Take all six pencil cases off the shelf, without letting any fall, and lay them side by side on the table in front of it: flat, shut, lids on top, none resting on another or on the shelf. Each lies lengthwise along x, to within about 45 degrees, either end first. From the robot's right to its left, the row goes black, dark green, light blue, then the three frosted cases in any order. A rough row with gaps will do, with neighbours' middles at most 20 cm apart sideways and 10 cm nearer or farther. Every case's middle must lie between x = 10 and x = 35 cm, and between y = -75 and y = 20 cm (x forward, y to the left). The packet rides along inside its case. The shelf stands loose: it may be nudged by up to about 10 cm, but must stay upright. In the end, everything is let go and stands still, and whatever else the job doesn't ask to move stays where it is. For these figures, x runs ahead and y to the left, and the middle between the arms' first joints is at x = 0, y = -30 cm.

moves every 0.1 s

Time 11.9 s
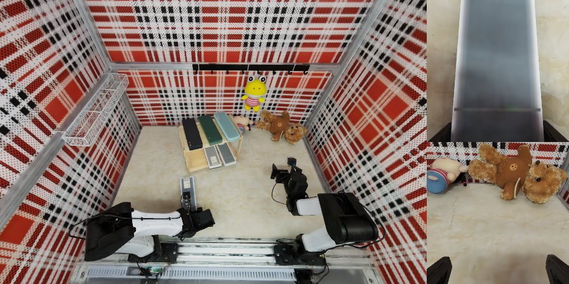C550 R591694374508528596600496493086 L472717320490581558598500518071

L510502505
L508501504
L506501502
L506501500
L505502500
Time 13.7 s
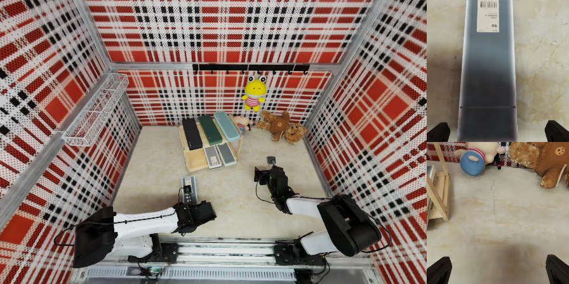C550 R565696371497543590600495506086 L475704323495579561598493517086

R464508494488500499500 L471466509500503505500
R466510493488500499500 L465471510500504506500
R466513492487500498500 L465475513500506506500
R465514492487500498500 L465478514500508506500
R464512493487500498500 L466480515501509505500
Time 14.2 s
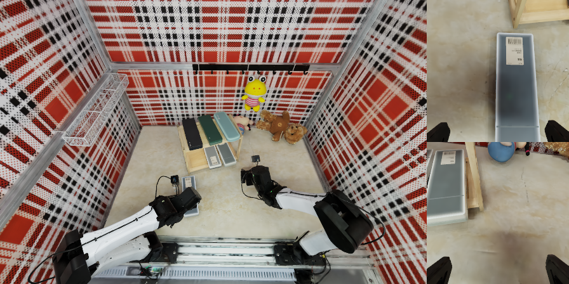C550 R548698369491554584599496513086 L461693330492578562598495519086

R465512493488500498500 L468481515501510504500
R465512493488499498500 L469482515500511504500
R465512492488499497500 L471482516501512504500
R465511492488499497500 L474479518502513502500
R465510492488499497500 L477474520504514501500
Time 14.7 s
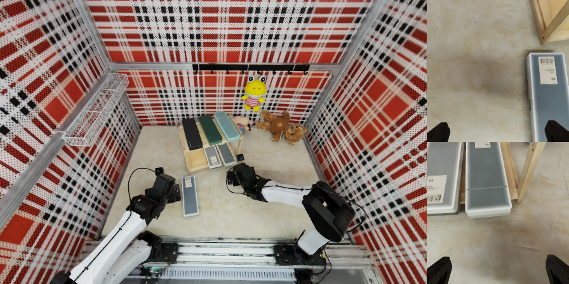C550 R530700368487565575598497520086 L444689335490579561598499518086

R466510492488499497500 L478470523505514500500
R469511492488499497500 L479466525508515500500
R471511491489499497500 L479464527509515500500
R473512490489499498500 L480466527509515500500
R476511491490499498500 L482467527508514500500
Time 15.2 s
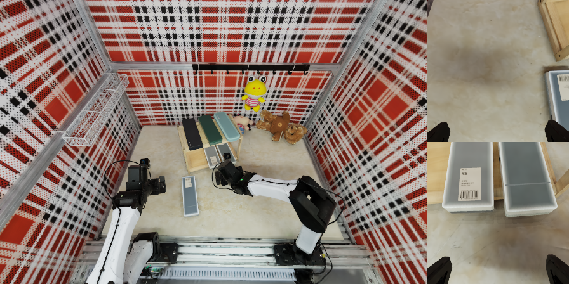C550 R516702366485573567597498523086 L430681342493578562599498513086

R480510492491499498500 L485468525509514500500
R484508493493499498500 L488469522509512500500
R489507493494499498500 L494472518509510501500
R492506494495499499500 L495474517509509501500
R493505495496500499500 L495476515508508501500
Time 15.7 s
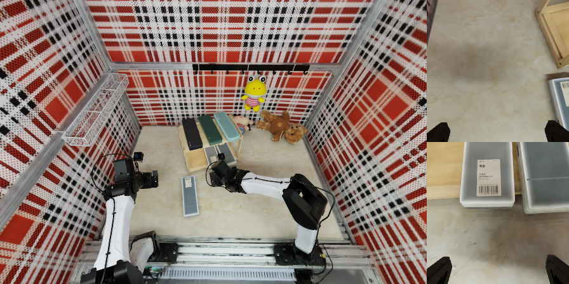C550 R511704365485577562597499525086 L424677347499577564600497505086

R493504497496500499500 L492477514508506501500
R493504497497500499500 L494477514508505501500
R494504497 L496478513508505501500
R496504496 L498480511507504501500
R497504497 L497479511507504501500
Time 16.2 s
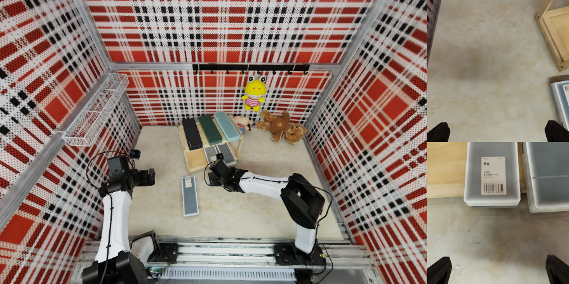C550 R509704365485578561597499525086 L422676349501577564600496502086

R497503498 L495479511507503501500
R497502498 L494479511507503501500
R497502498 L497481510507503501500
R498502498 L499482509507503501500
R499502499 L500483508507503501500
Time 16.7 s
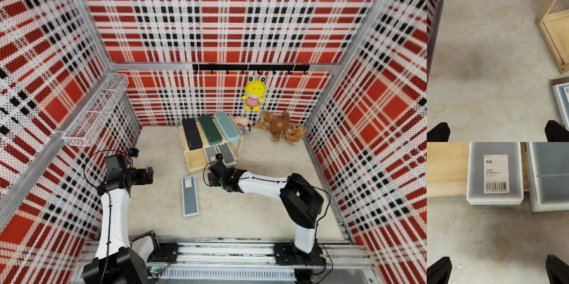C550 R509704364485578560597499525086 L420674350502576565600496501086

L500483508506503501500
L500483508506502501500
L500483508506502501500
L500486506506502501500
L500491504504501501500
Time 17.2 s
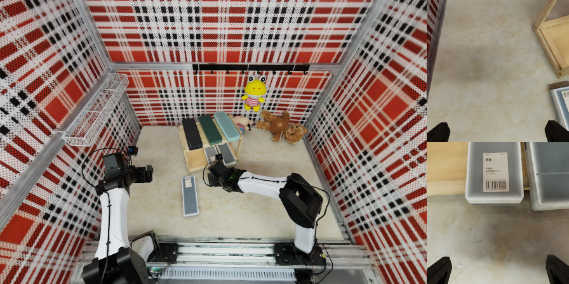C550 R509705364486579560597499525086 L420671352503573568600497499086

L500495502
L501496501
L501496500
L501497500
hold
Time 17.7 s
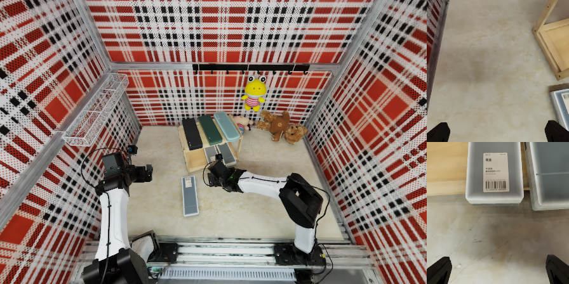C550 R509705364486579560597499525086 L420670352502572569600497499086

hold
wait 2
R497502511502499501500
R494505522504499501500
R491509531505499501500
R490512534505499501500
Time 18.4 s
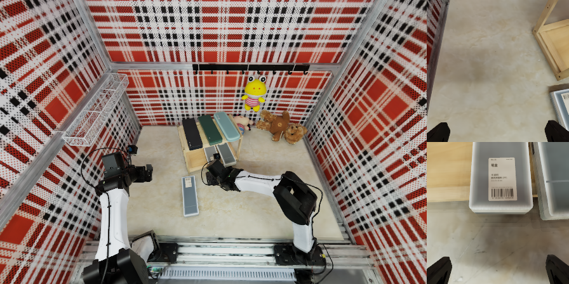C550 R506708368485578561597499526086 L420670352502572569600497499086

R492508535504499502500
R493505534504499502500
R494502531502499501500
R497503527501499499500
R500503518
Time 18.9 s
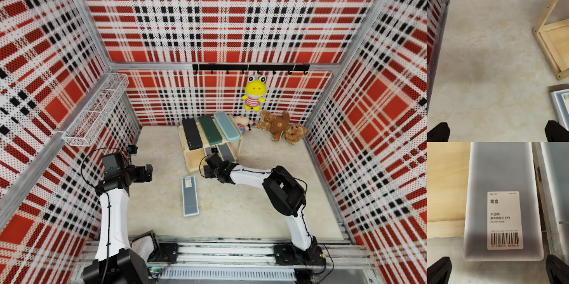C550 R502710380484576563597500525086 L420670352502572569600498499086

R503505513499499497500
R504506511499499497500
R503505513
R504505512
R505505510
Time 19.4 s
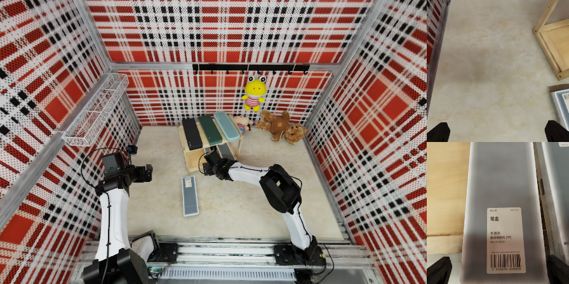C550 R501711384484576563597499526086 L420670352502572569600498500086

R502505509
R500505508499500499500
R499505507
R502505505
R504504503
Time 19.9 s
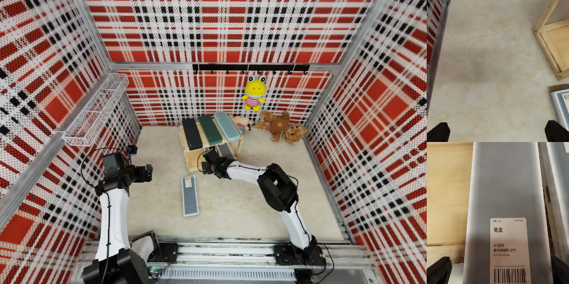C550 R500712386484576563597499526086 L420670352502572569600498500086

R505503502
R505503502
R505503502
R505503502
R505503502
R504503502
R503502501
R501502500
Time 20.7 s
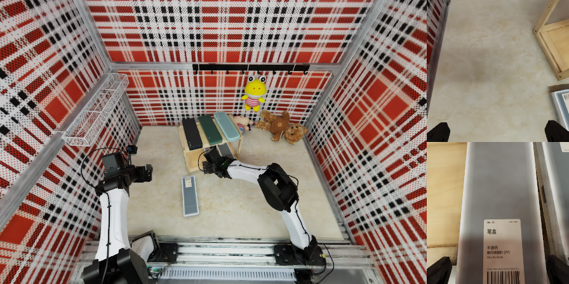C550 R501712386484577562597499525086 L420670352502572569600498500086

R500502499
hold
hold
hold
hold
R500500500500500501460
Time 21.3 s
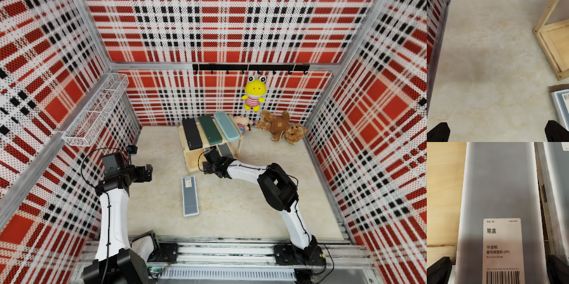C550 R501712386485577562597499526078 L420670352502572569600498500086

R500500500500500501460
R500500500500500501460
R500500500500500501460
R500500500500500500460
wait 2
R506493489501501500490
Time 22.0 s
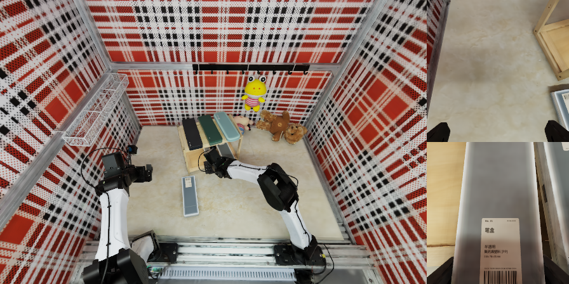C550 R501712386484577562597499526071 L420670352502572569600498500086

R511485479502502499490
R515482465502502500490
R515479458502503501490
R510476459504503502490
R507475461505503503490
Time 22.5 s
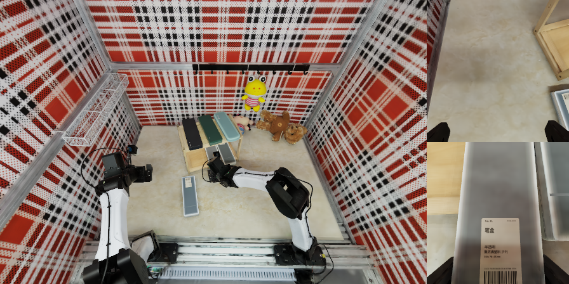C550 R507712372486578561596497526071 L420670352502572569600498500086

R508474463505503504490
R510473463506504505490
R507473476506504505490
R506473477506504505490
R508474475506504505490
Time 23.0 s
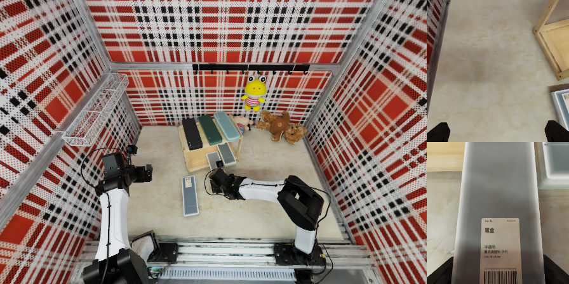C550 R511711357486579560596497527071 L420670352502572569600498500086

R512477466506504503490
R509477472506504503490
R507478472506505503490
R508480470505506503490
R510482462504506502490
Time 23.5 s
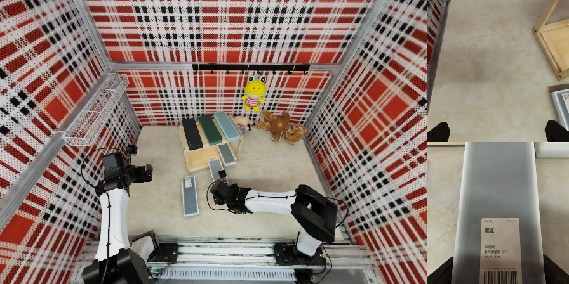C550 R513708343485578561596497528071 L420670352502572569600498500086

R509482472504506502490
R499484476505508502490
R491487476505510502490
R483489471505511502490
R485490480505510502490
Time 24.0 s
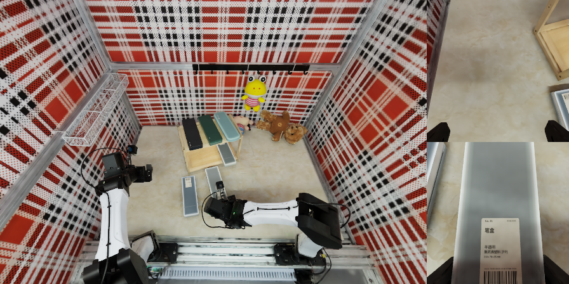C550 R507707329485577561597499525071 L420670352502572569600498500086

R490500487505511501490
R495507491505511500490
R494509491505510500490
R495508493505507501490
R498504499506506502490
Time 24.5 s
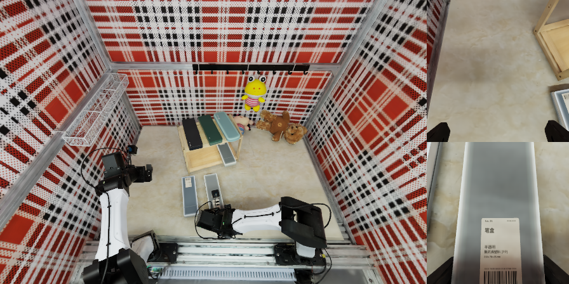C550 R505714323490578562598497519071 L420670352502572569600498500086

R501502504506505502490
R501502505506504502490
R502503504506503502490
R503503503506503501490
R501502503505502500490
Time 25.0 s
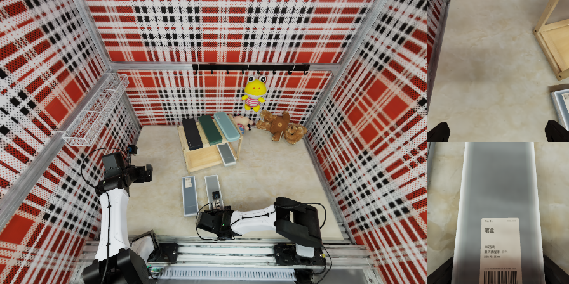C550 R504718323490578562599499517071 L420670352502572569600498500086

R499501503504502500490
R498501502503501500490
R498499502503501500490
R499499502
hold
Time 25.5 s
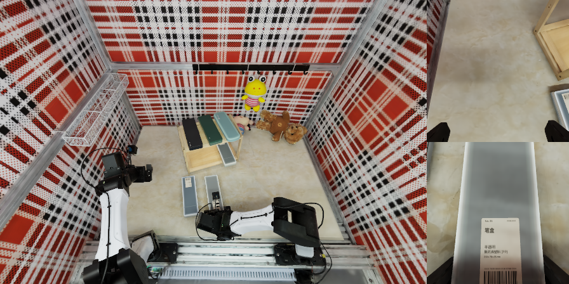C550 R504718323490577563599499517071 L420670352502572569600498500086

hold
hold
hold
hold
hold
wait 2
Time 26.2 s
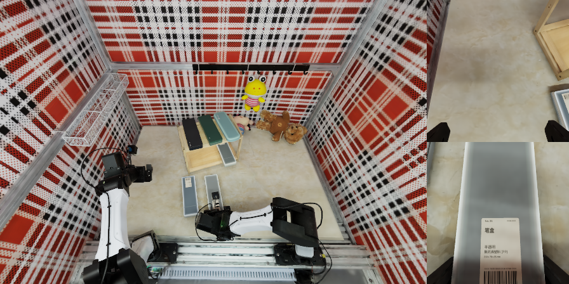C550 R504718324491576564599498516071 L420670352502572569600498500086

hold
R500499499500500500516
R500499499500500500516
R500500499500500500515
hold
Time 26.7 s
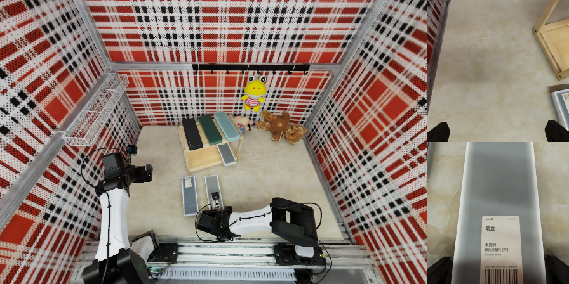C550 R504719324491576564599498516085 L420670352502572569600498500086

R500498500
R500498500
R499484502
R498469505500500502500
R498451506
R499437507499499503500
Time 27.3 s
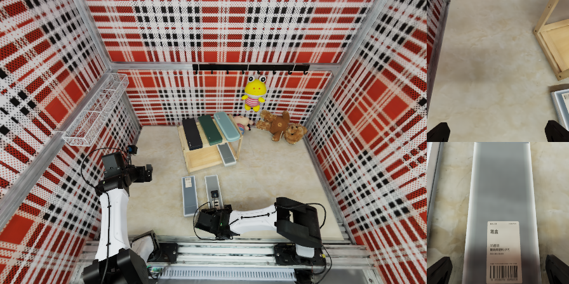C550 R503712324490576565599499516085 L420670352502572569600498500086

R507448517499497502500
R518468529498496499500
R525489531498496496500
R524501531497495495500
R519503531497493497500
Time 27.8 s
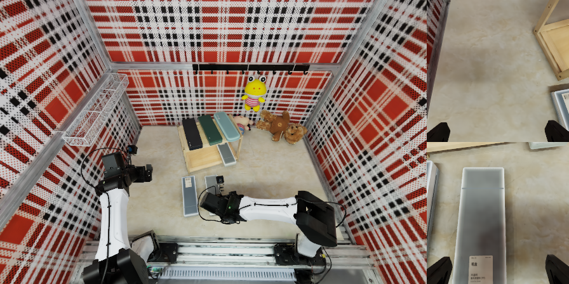C550 R509703335492577564599497515085 L420670352502572569600498500086

R514501533498492500500
R513497537499492502500
R512495538499491503500
R509494536500490504500
R510494537500490504500
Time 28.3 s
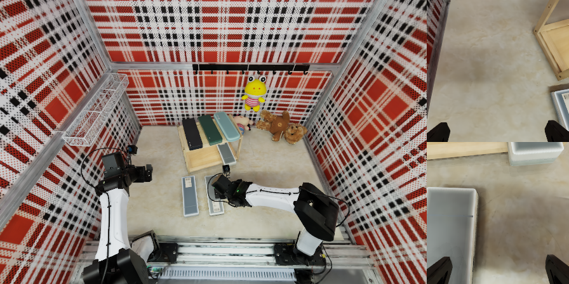C550 R518705350493579560598496518085 L420670352502572569600498500086

R510494537500489504500
R508493535500490504500
R506494533500490503500
R502495529501490503500
R499496527501490503500
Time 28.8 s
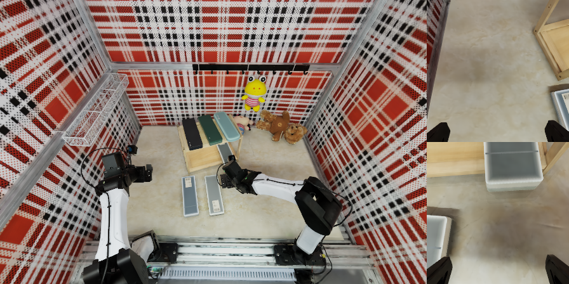C550 R525705363489581558597497523085 L420670352502572569600498500086

R497496521501492504500
R496496518501493504500
R495495517501493504500
R496495517502494504500
R497495516502495503500
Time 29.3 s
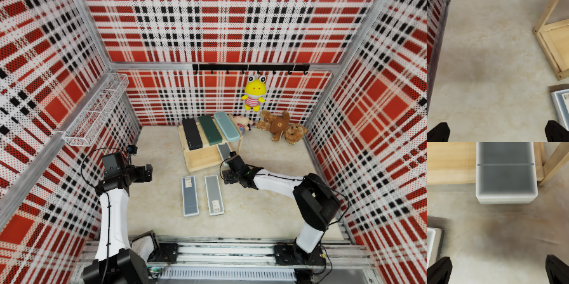C550 R527706368487581557596497526085 L420670352502572569600498500086

R496495514502495503500
R496495515502495503500
R497495515502496503500
R497495514502496504500
R495494511502496504500
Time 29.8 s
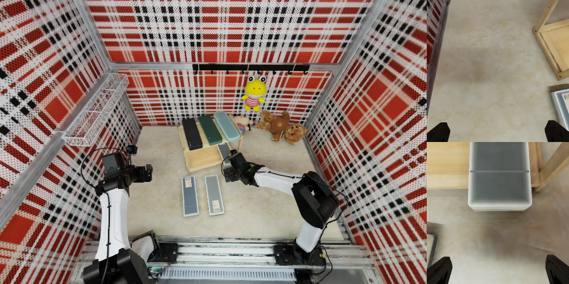C550 R528707371486582556596497528085 L420670352502572569600498500086

R494494509502496504500
R493494508502497503500
R494494508502497503500
R495494507502497503500
R495495506502497503500
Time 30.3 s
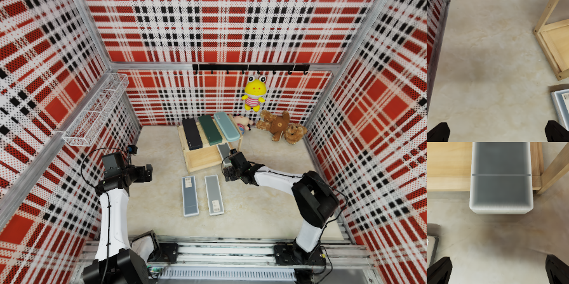C550 R528706372485581556596498529085 L420670352502572569600498500086

R496495506502498503500
R496496504502499502500
R497497503
R498498501
R499500500
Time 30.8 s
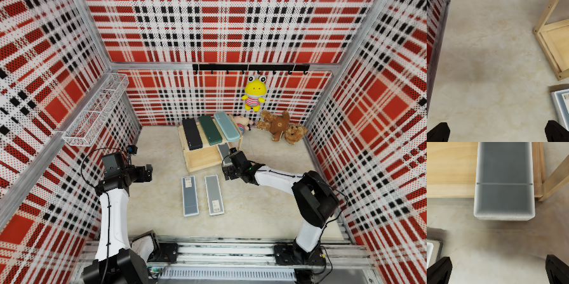C550 R527705373482580557595500531085 L420670352502572569600498500086

hold
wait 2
R499504508
R498507517500502500500
R496510526501502501500
R497510529502503501500
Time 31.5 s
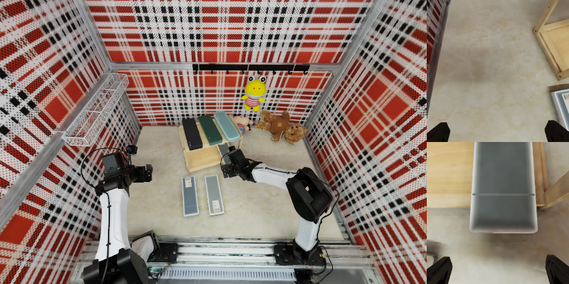C550 R526708378483580557596499529085 L420670352502572569600498500086

R498506521
R496503519
R496502517
R497502515
R499504512
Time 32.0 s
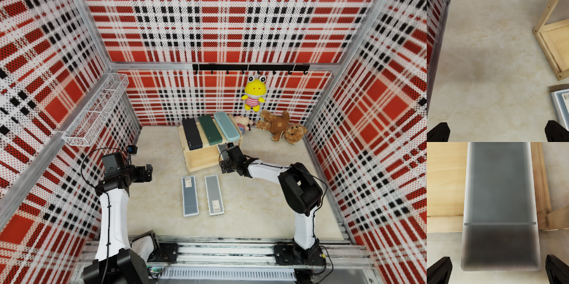C550 R524710386483579559596500528085 L420670352502572569600498500086

R499505509
R498504510
R498504508
R499503508
R499503509
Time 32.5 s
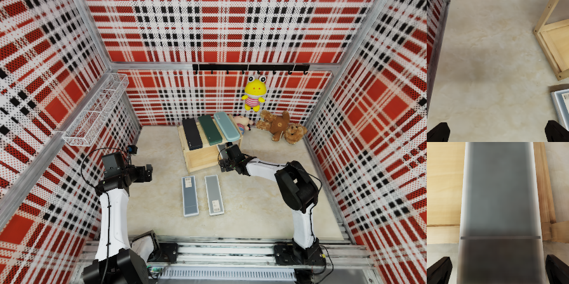C550 R523712389483579559596500528085 L420670352502572569600498500086

R499503509
R500503506
R501502503
R502501501
hold
R502501501
R502501501
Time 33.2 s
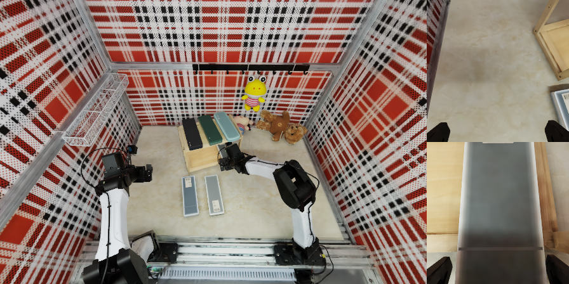C550 R523712391483579559596500528085 L420670352502572569600498500086

hold
hold
hold
hold
R500500500500500500460
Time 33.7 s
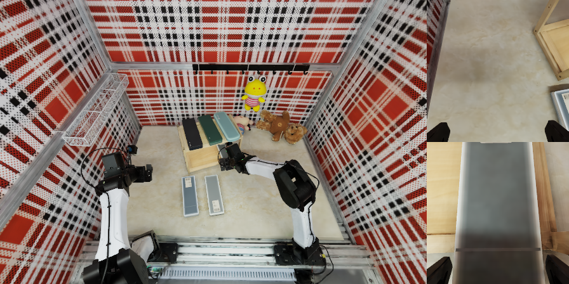C550 R523712391483579559596500528078 L420670352502572569600498500086

R500500500500500500460
R500500500500500500460
R500500500500500500460
R500500500500500500460
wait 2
R505495488499502499490
R510490476499503498490
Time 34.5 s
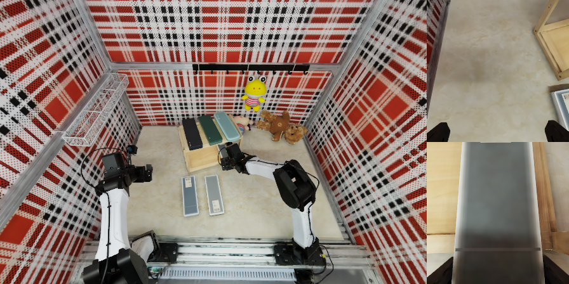C550 R523712390483579559596500528071 L420670352502572569600498500086

R514487462500503498490
R519483453501503499490
R513481459502503501490
R511481462503503502490
R512481464504503502490
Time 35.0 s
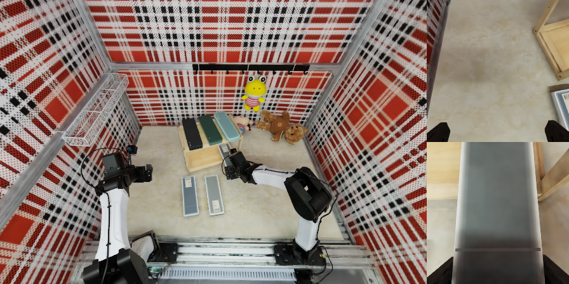C550 R529711374486581556596498528071 L420670352502572569600498500086

R514482461505503502490
R513481461505503502490
R513481462505503503490
R514483462504504502490
R512486472503504502490
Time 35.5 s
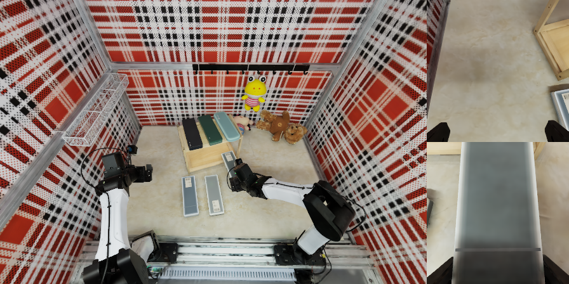C550 R534708358485581557596498528071 L420670352502572569600498500086

R512488470503504501490
R514490465503505501490
R516492458503505500490
R512492456503506501490
R509493457503508501490
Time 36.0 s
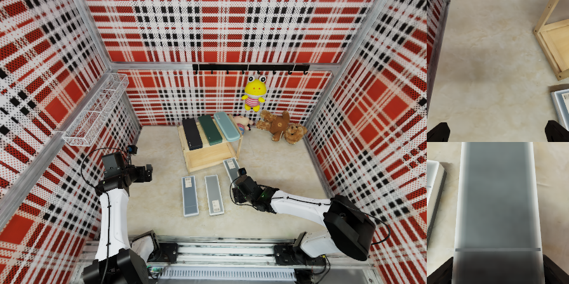C550 R535706343484580558596498529071 L420670352502572569600498500086

R508496459503509500490
R504499460503511500490
R501501462504514500490
R501501468504514500490
R507510477504514500490
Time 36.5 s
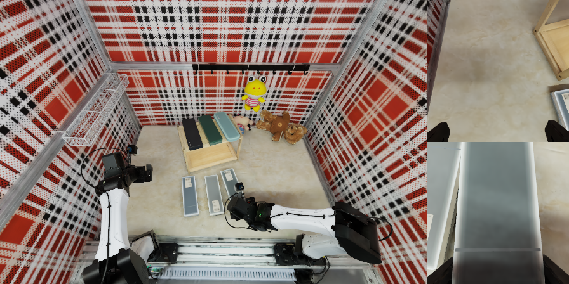C550 R530707326486580559597498525071 L420670352502572569600498500086

R511516487504513500490
R511517491505511500490
R511514493505508500490
R509512498505506501490
R508509502505506501490
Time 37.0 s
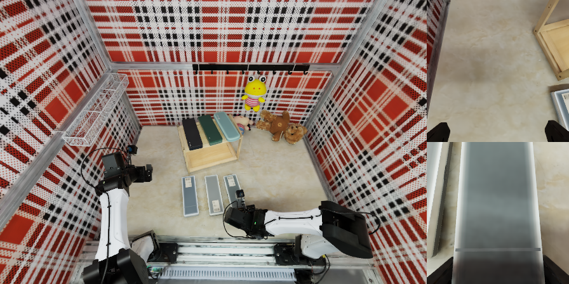C550 R531714322491580559598497518071 L420670352502572569600498500086

R507509503505505501490
R507508503505504500490
R507506502505503500490
R505504502504502501490
R502503502503502501490
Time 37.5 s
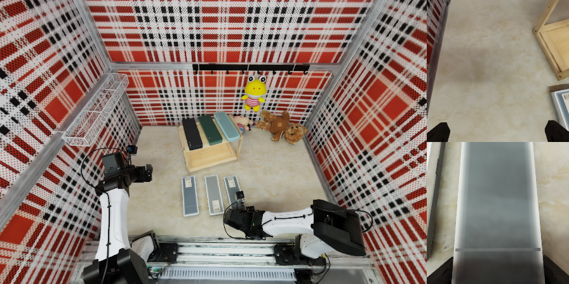C550 R531718322491580560599498516071 L420670352502572569600498500086

R500504502503501501490
R502503502
R503501502
R505500501
R506500500
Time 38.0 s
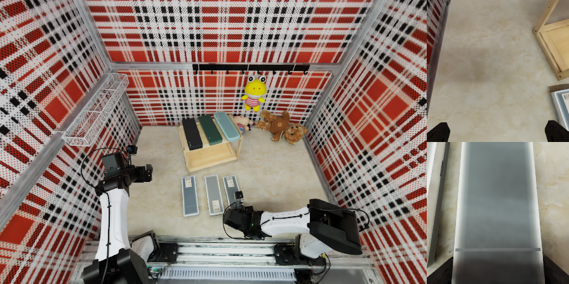C550 R530718323490579560599500516071 L420670352502572569600498500086

R507500500
R507500500
R507500500
R507500500
R506501499
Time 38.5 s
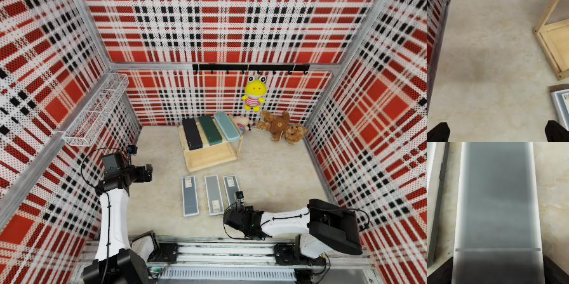C550 R530718323490578562599500516071 L420670352502572569600498500086

R506501499
R505501499
R504501498
R503501498
R503501499
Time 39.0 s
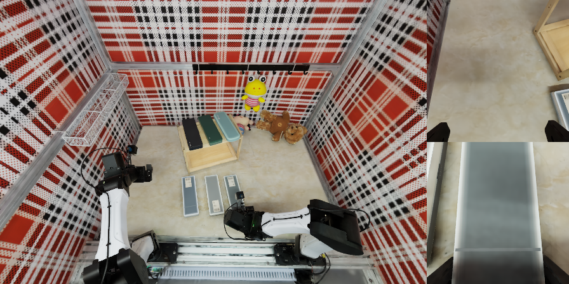C550 R531718323490577562599500516071 L420670352502572569600498500086

R502501499
hold
hold
hold
R500500499499500500516
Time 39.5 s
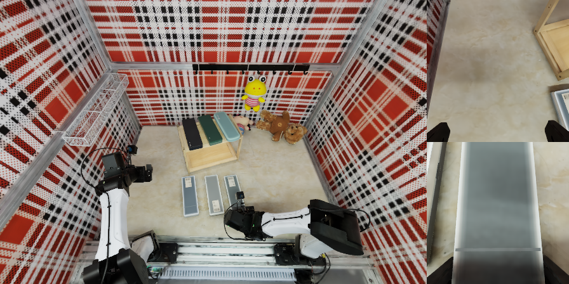C550 R531718323491578562599499515071 L420670352502572569600498500086

R500500499499500500516
R500500500499500500515
R496498501
R494498501500500503500
R494498502500500503500
R493484502500499504500
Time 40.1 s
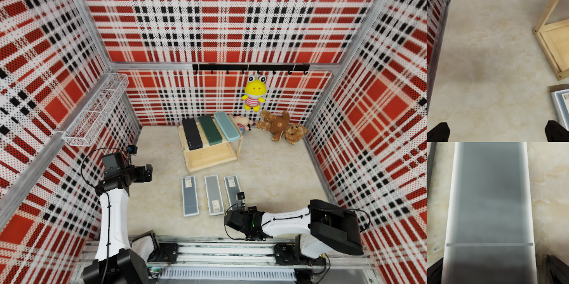C550 R533719323493579561599496516085 L420670352502572569600498500086

R492470503500499504500
R492451505500498504500
R493440506
R494442517499497498500
R495450526500496495500
